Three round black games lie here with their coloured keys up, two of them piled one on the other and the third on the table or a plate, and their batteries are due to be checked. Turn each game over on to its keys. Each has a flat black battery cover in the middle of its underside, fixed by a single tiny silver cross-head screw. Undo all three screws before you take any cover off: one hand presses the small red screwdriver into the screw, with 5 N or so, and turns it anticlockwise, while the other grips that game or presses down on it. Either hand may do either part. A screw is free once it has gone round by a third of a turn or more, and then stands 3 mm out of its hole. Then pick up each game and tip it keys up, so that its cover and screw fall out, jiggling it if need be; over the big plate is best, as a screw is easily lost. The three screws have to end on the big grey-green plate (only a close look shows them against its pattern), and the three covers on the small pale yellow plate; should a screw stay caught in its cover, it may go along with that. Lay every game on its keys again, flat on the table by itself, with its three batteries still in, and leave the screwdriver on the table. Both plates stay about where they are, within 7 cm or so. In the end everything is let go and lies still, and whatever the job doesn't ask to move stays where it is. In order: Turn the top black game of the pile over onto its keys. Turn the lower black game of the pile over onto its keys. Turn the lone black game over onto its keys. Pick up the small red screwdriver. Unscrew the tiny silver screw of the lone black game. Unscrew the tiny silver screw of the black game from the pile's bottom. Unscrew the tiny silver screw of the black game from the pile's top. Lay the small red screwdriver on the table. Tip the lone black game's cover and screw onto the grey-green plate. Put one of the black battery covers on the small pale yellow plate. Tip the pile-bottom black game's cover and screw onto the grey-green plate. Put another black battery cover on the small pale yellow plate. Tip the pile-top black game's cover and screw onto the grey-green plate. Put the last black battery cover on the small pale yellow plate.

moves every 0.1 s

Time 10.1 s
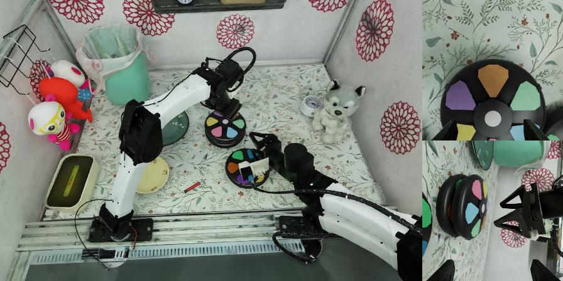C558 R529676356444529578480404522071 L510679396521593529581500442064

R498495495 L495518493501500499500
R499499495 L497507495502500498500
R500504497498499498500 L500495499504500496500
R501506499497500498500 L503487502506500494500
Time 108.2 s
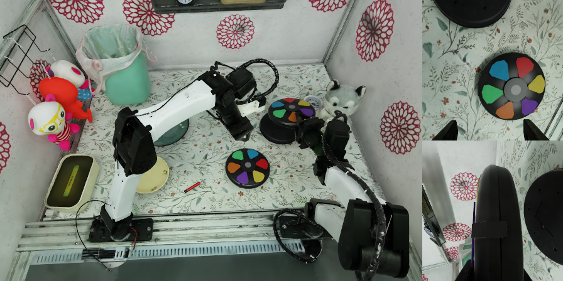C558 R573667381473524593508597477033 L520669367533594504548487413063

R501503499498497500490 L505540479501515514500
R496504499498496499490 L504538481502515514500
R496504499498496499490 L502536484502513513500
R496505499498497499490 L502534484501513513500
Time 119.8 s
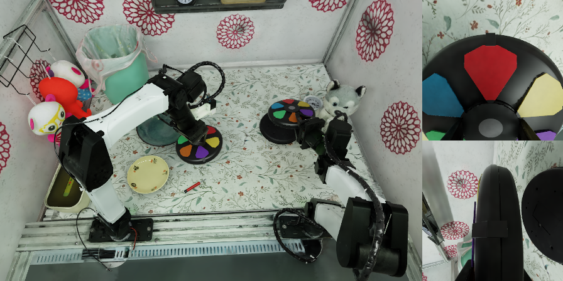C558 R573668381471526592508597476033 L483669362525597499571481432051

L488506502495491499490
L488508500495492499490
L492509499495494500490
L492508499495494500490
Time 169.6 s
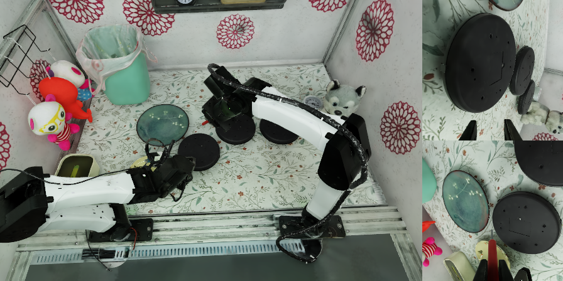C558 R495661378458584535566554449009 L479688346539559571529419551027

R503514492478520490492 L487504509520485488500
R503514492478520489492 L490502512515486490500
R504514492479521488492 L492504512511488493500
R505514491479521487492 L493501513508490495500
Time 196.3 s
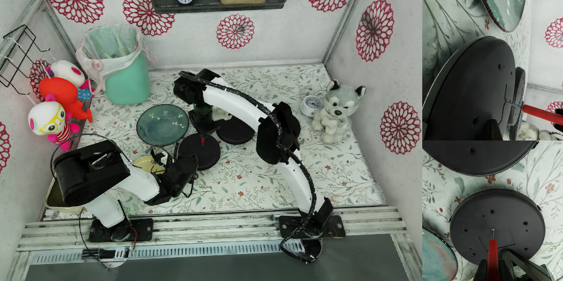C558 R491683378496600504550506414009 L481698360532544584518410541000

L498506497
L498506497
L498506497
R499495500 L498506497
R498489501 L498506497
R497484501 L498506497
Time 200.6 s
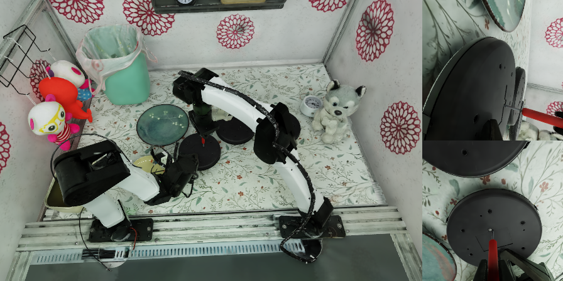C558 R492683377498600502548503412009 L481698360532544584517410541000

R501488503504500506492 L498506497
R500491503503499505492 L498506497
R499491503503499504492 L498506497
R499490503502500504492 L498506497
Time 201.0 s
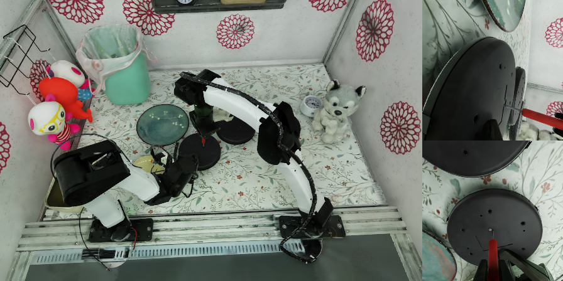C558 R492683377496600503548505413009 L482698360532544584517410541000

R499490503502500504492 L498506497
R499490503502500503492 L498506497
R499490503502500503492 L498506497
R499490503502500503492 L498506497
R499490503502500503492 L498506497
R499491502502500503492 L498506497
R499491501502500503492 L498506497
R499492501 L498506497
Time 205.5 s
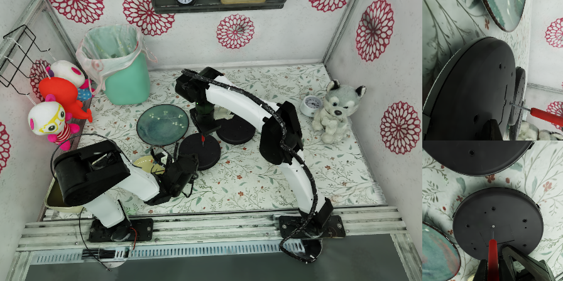C558 R492680377494600505548507413009 L482698360532544584517410541000

R499504501 L498506497
R499504501499500499492 L498506497
R499506501 L498506497
R499508502 L498506497
R499507501 L498506497
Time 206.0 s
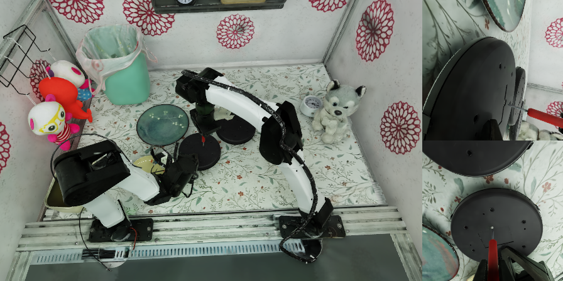C558 R492681377494600504549506413009 L482698360532544584517410541000

R498507501 L498506497
R499507501 L498506497
R499506501 L498506497
R499506501 L498506497
R499506501 L498506497
R499505501 L498506497
R499503501 L498506497
L498506497
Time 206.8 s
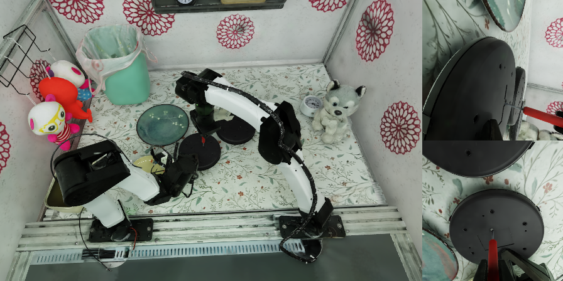C558 R492682377495600504549506413009 L482698360532544584517410541000

L498506497
R495501502 L498506497
R492501502 L498506497
R490501503 L498506497
R492501502 L498506497
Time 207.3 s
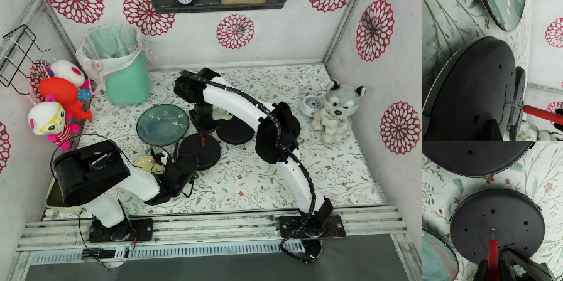C558 R491682378496600502549504413009 L482698360532544584517410541000

R493501502501478500492 L498506497
R494501502502455500492 L498506497
R494501502503436500492 L498506497
R495501501503426499492 L497506497
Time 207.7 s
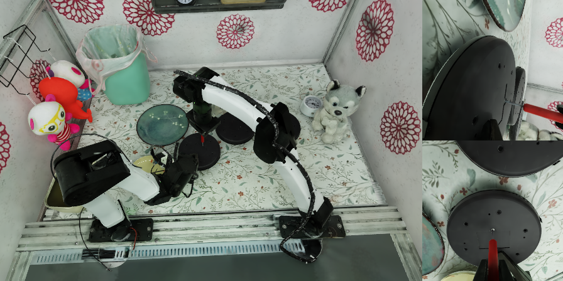C558 R489682379496600501578504438009 L482698360532544584517410541000

R496501500503421499492 L497506497
R497500499503419498492 L497506497
R498500499501463499492 L497506497
R499500499500508500492 L497506497
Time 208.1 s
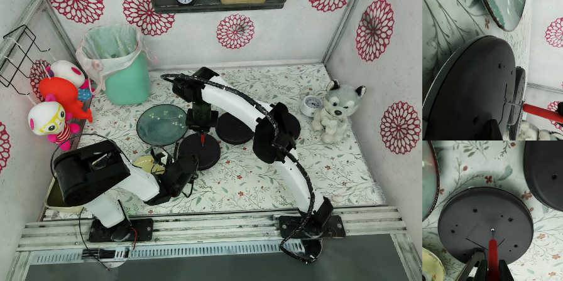C558 R486682378494600500599505490009 L482698360533544583517410541000

R499500499498544501492 L497506497
R499501498498564501492 L497506497
R499500498498574502492 L497506497
R498500499498579502492 L497506497
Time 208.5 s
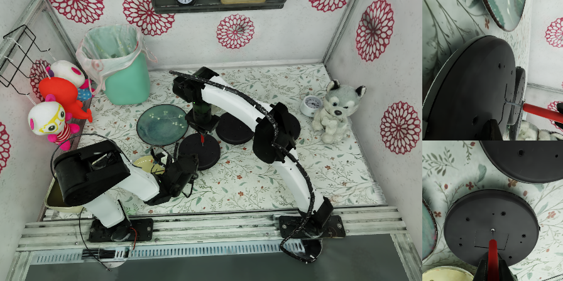C558 R489683379496600501580504440009 L482698360533544583517410541000

R500501499499559502492 L497506497
R502500499500537502492 L497506497
R504501498501520502492 L497506497
R504500499501511501492 L497506497
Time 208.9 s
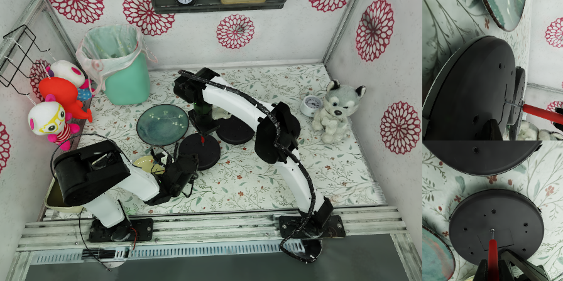C558 R491683378496600502553504415009 L482698360533544583517410541000

R502500498501507501492 L497506497
R500500498500505500492 L497506497
R500500499500504500492 L497506497
R500500499500504500492 L498506497
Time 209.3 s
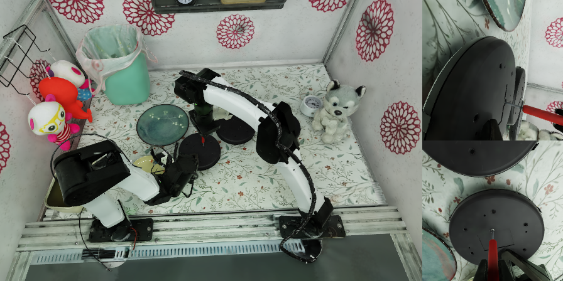C558 R492683378496600503551505414009 L482698360533544583517410541000

R500500499500503500492 L497506497
R500500499500503500492 L497506497
L497506497
L497506497
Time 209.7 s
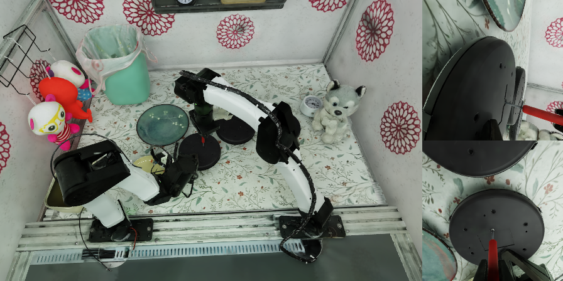C558 R492683378496600503550504414009 L482698360533544583517410541000

R496500496 L497506497
R493500493 L497506497
R494500494501479500492 L498506497
R495500496502456499492 L498506497
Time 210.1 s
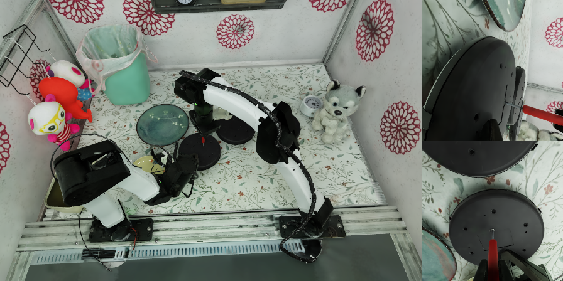C558 R491683378496600503556505417009 L482698360533544583517410541000

R495500496502436499492 L497506497
R495500495502425498492 L498506497
R495500495502419498492 L498506497
R496500495502417498492 L497506497
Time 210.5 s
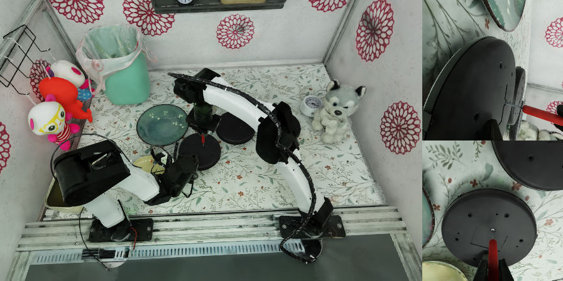C558 R488682378494600502591506460009 L482698360533544583517410541000

R497500494502415497492 L497506497
R498501494502415497492 L497506497
R499501494502414496492 L497506497
R500501494502414496492 L497506497
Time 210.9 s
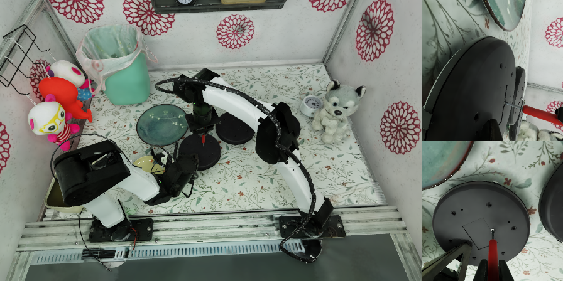C558 R485682375494600500589505545009 L482698360533544583517410541000

R501501494502414495492 L497506497
R502501495502415495492 L497506497
R503502496502415494492 L497506497
R504503497502415494492 L497506497
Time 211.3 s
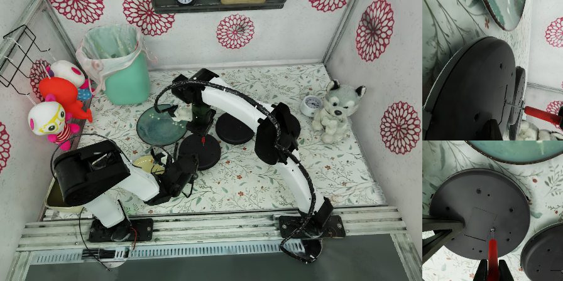C558 R485682371496600498529503596009 L482698360533544583517410541000

R504503497502415494492 L497506497
R504503497503415495492 L497506497
R504503498503415495492 L497506497
R505503500503415495492 L497506497
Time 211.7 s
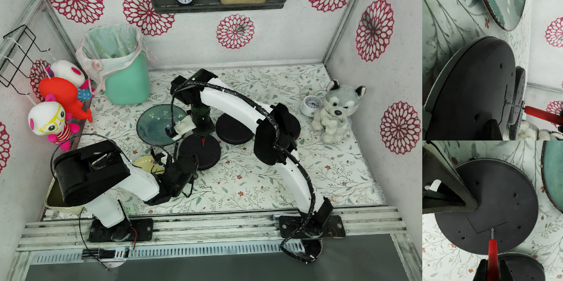C558 R487682368499600498452501588009 L482698360533544583517410541000

R505503500504415495492 L497506497
R505503501504415495492 L497506497
R504503501503438496492 L497506497
R502503500503461497492 L497506497
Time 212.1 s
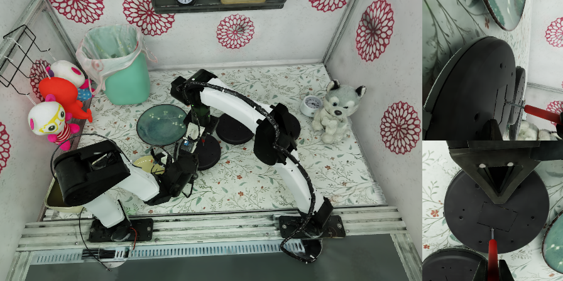C558 R491682368501600500407501536009 L482698360533544583517410541000

R501499499502479498492 L497506497
R501494500502489498492 L497506497
R502488500502493499492 L497506497
R501482501502496499492 L497506497
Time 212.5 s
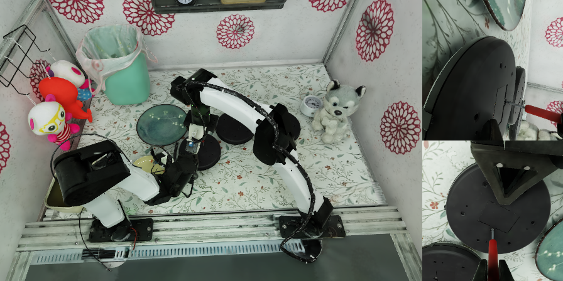C558 R491681368502600501403501525009 L482698360533544583517410541000

R502476501502497499492 L497506497
R503473498 L497506497
R506482493498498498492 L497506497
R507490491497498497492 L497506497
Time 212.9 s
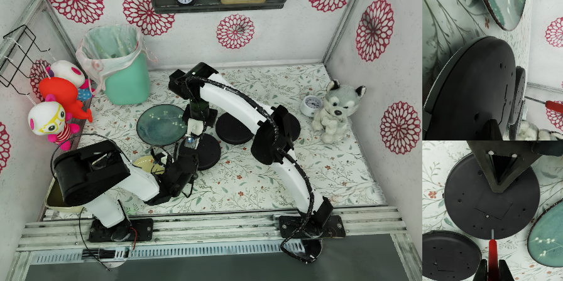C558 R491677370501600504403500525009 L482698360533544583517410541000

R505491492497498498492 L497506497
R504490493498498498492 L497506497
R503490494498498499492 L497506497
R503490494498498499492 L497506497
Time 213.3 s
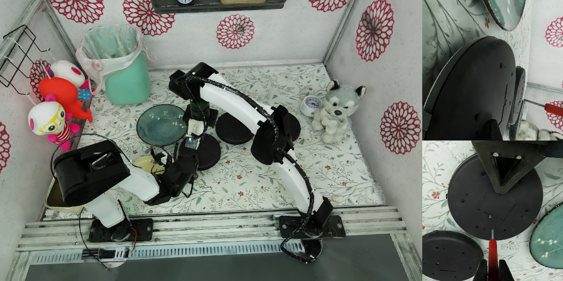C558 R491677370502600504403501525009 L482698360533544583517410541000

R503491495498498499492 L497506497
R503491494 L497506497
R504493494497499498492 L497506497
R504493494497499498492 L497506497
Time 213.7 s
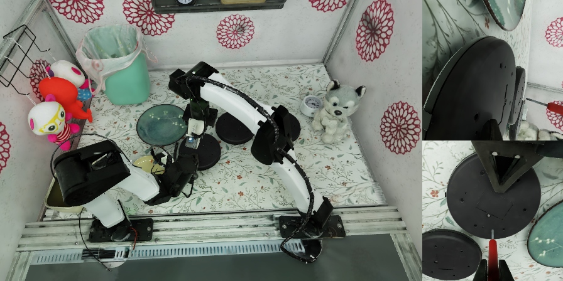C558 R491676370501600504403500523009 L482698360533544583517410541000

R504494494497500498492 L497506497
R505494494497500498492 L497506497
R505495494497500498492 L497506497
R505496495497500497492 L497506497
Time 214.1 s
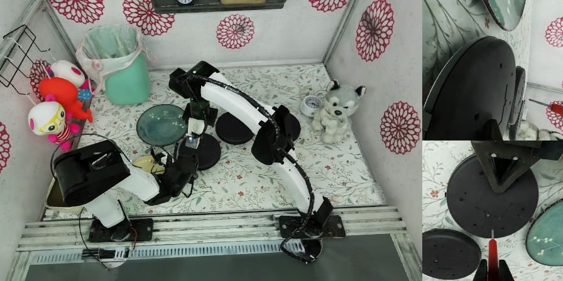C558 R491675370499600505403498523009 L482698360533544583517410541000

R505498495497500497492 L497506497
R505500495497500496492 L497506497
R505501496497500496492 L497506497
R505502496497500496492 L497505497
R505502496497500496492 L497506497
R506502496497500496492 L497506497
R506502496497500496492 L497506497
R506502496497500496492 L497506497
R506502496497500496492 L497506497
R506502496497500496492 L497506497
R506502496497500496492 L497506497
R506502496496523498492 L500500499500500499500
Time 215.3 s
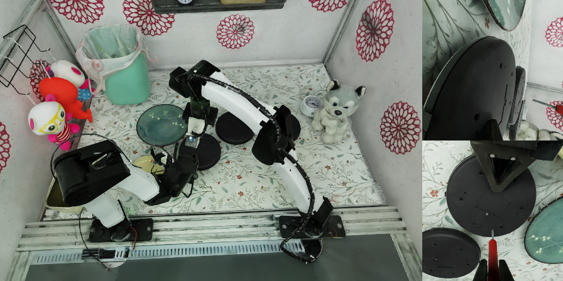C558 R490674370499600505403498524009 L482698360533544583517410541000

R506502496495545500492 L502494500501500496500
R505502495494555501492 L505489501503500494500
R505502495494554501492 L506485502504500491500
R504502494494547501492 L508481504505500490500
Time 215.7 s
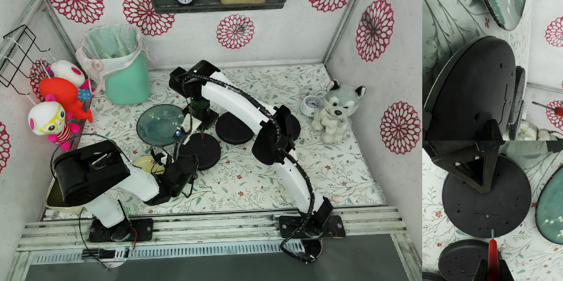C558 R489674369499600503423497563009 L482698360533544583517410541000

R504502494495539501492 L509479504506500489500
R504502495495532500492 L510478505506499489500
R503501496495535501492 L511475506507499487500
R502500497496540502492 L512472507508499486500
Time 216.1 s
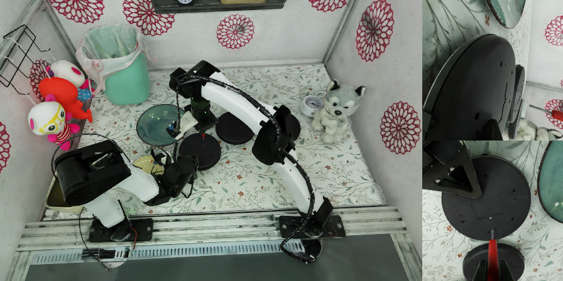C558 R488674368499600501447498585009 L482698359535544583516410541000

R502500497495546502492 L512470508508499485500
R502500497496541502492 L512469508508499485500
R502500498496551503492 L511469507508499486500
R502500498495563504492 L510469508508498486500
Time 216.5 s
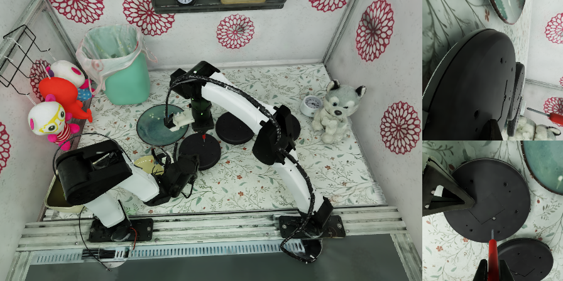C558 R487675368499600499487501599009 L483698359536543582516410541000

R501499500496574505492 L509469508509497486500
R498497502497580507492 L509469508509497486500
R495497505498583507492 L509469509509497486500
R492497508500584508492 L508471509508497487500
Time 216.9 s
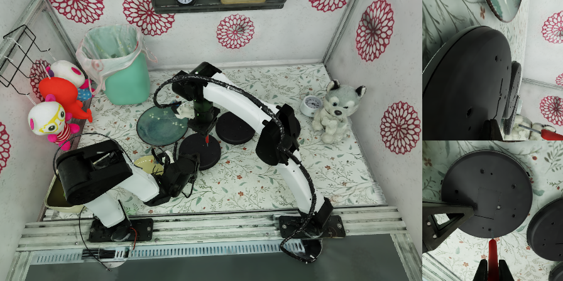C558 R488675367499600496548504588009 L484697360538541583513409539000

R489498511501584509492 L506474508507497489500
R489499512502585509492 L505478506506497491500
R486498514504585510492 L504482505505498493500
R484497516505585510492 L504486504503499494500
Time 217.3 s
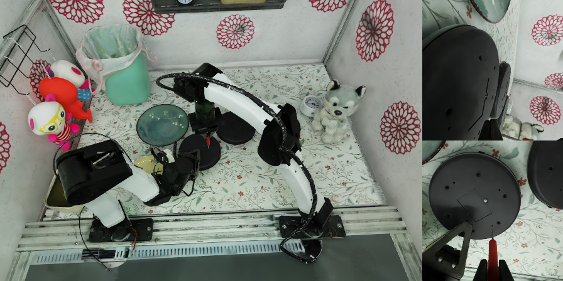C558 R490675369499600495596502527009 L484694361538536585507407536000

R482497518506585510492 L503490503502500496500
R481498519507585510492 L503493501
R481498519507585510492 L502498500
R482498520508585509492
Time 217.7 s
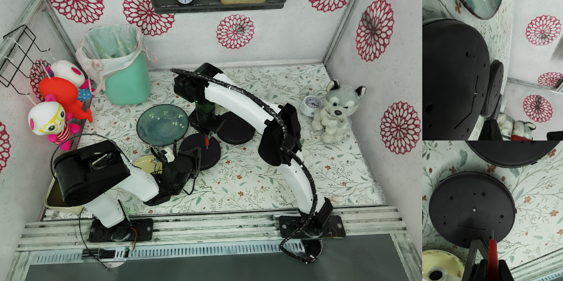C558 R493675371498600497581500442009 L485691362539532586503406534000

R482498520509562509492 L501502500
R482498521509539508492 L501502499
R482498520510521508492 L501502499
R482498520510511508492 L500503499
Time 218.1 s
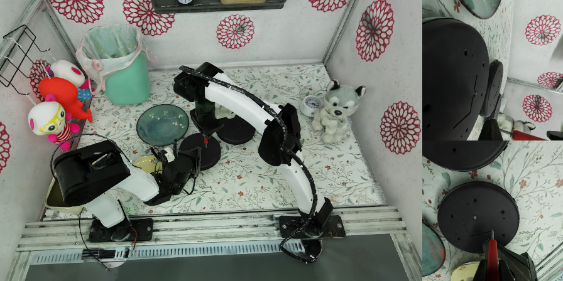C558 R494674371498600499552500415009 L485690362539532586503406533000

R483499519510506507492 L500503499
R483500519510504507492 L500503499
R482499519510502507492 L500503499
R481499518509501507492 L500503499
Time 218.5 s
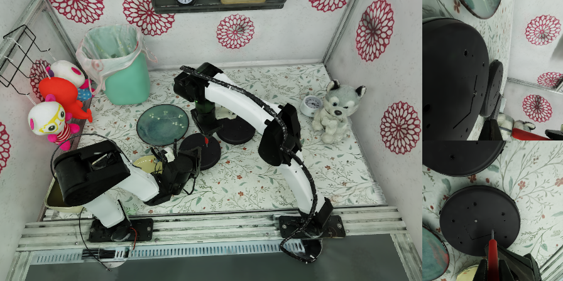C558 R495674372500600501548501412009 L485690362539532586503406533000

R480499517509499508492 L500503499
R480499517508499509492 L500502499
R481499516507499509492 L500502499
R485499513506499507492 L500502499
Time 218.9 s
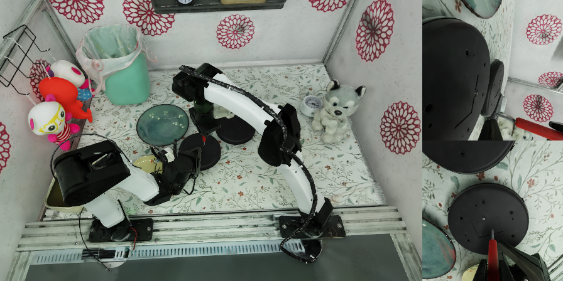C558 R492674374497600505548506412009 L485691362539532586504406534000

R488499510504499506492
R492499507503499504492
R495499504
R498499502
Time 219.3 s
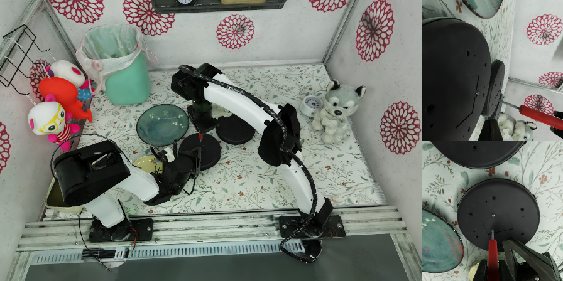C558 R490674376493599508548510413009 L485691361539533586504406534000

hold
hold
hold
hold
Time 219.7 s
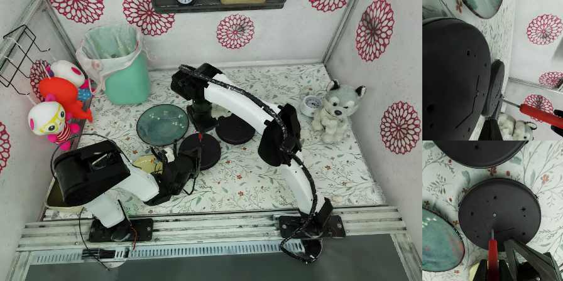C558 R490674376493599508548511413009 L485691361539533586504406534000

hold
R504490499501500503492 L500493500
R506480498502501507492 L500487500
R518480505502504506492 L502482501502501505500
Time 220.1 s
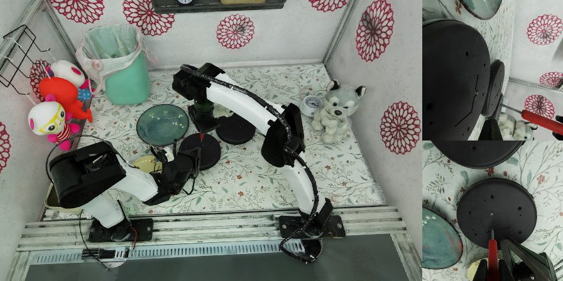C558 R492671375491599509548512413009 L485689361539533586504406534000

R528484514501507505492 L505481503504502510500
R531494521500509502492 L505488503504503514500
R534504523498510500492 L503495503504503517500
R533508522497510499492 L502498502505503518500
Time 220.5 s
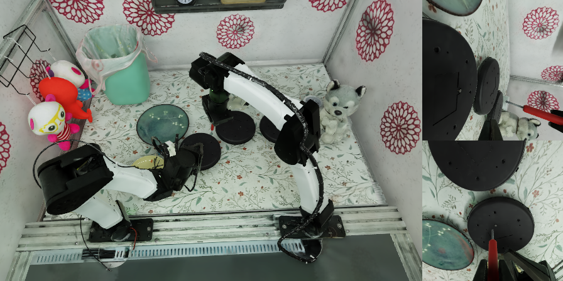C558 R503668380490599511539514409009 L487685362539534586515406531000

R536507521497511499492 L503497502506503519500
R526503516498508500492 L502496502505502514500
R527501515498509500492 L502495503506502515500
R529501516498509499492 L502495503506502516500
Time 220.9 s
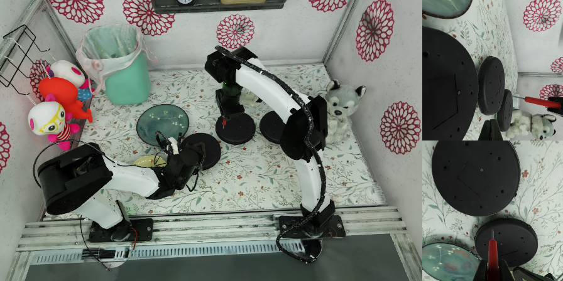C558 R513669386492599510529512405009 L488685363538536585530408526000

R535503517497511499492 L503494504507502518500
R536508519496511498492 L505493504508504521500
R533514517494510497492 L505495505508504524500
R522521511492507496492 L506496505509505527500
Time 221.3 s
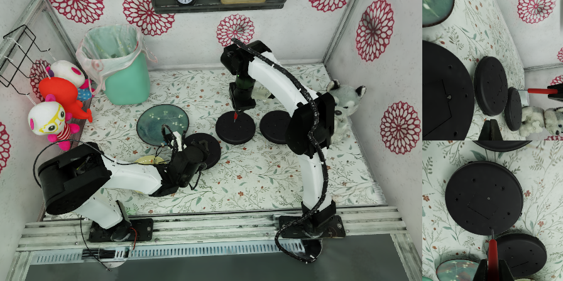C558 R524669393494599510518511402009 L491683364536537586546413518000

R513528508490504495492 L506498505509505529500
R505527505491502496492 L505500505509506530500
R503522502493501497492 L505500505509506530500
R503514500495501498492 L505500505509506530500
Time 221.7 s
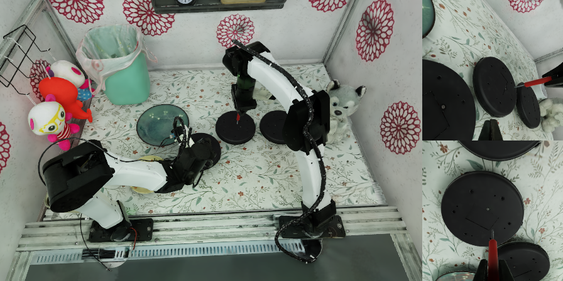C558 R526673394497600506517506402009 L494682365534539586568427507000

R503511500496501498492 L506499505509506530500
R503510500496501498492 L506500505509506530500
R503511500496501498492 L505500505509506531500
R502510500496501498492 L505500505508506531500
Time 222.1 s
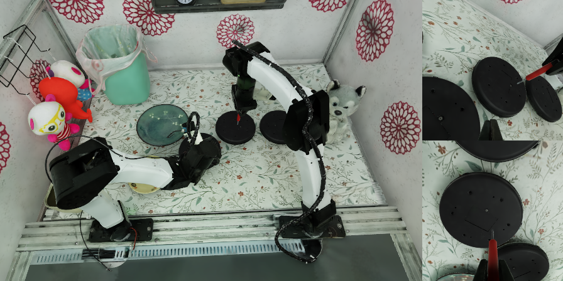C558 R526674394498600504516504401009 L497681366530541586585447495000

R501508501497501499492 L505500505508506530500
R500504500 L506500505508506530500
L505502505508506530500
L506502505508506531500
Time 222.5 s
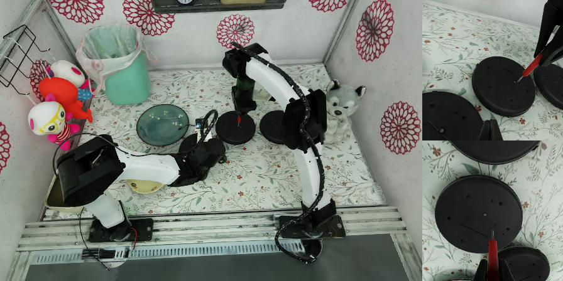C558 R527676394499600502516502401009 L500681368527543586595472484000

L506501506508506530500
L506501506508506530500
L505501505508507530500
L505501505508507530500
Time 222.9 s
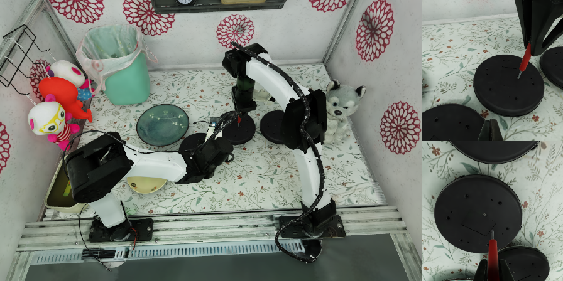C558 R527676394498600501516502401009 L502681369523544587597499475000

L506501505508507530500
L507501505507507530500
L507502505507506530500
L506502505507506530500
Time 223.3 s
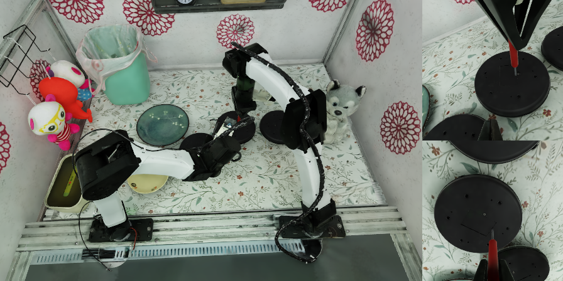C558 R527677394498600501516502401009 L506681370519544587591526467000

L505503505507507530500
L504503505507507530500
L505503505507507529500
L506503505507507529500
